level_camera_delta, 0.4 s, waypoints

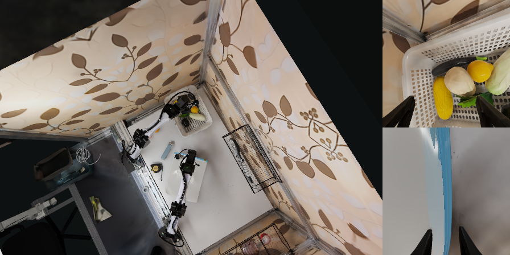R -1 1381 -81, 6 96 25, 23 -26 94, 35. L -23 1253 315, 37 81 44, 27 36 -89, 83. Camera 1404, 0 99 11, 100 0 0

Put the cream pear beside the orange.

R500506505501501500499 L498497494500526512501
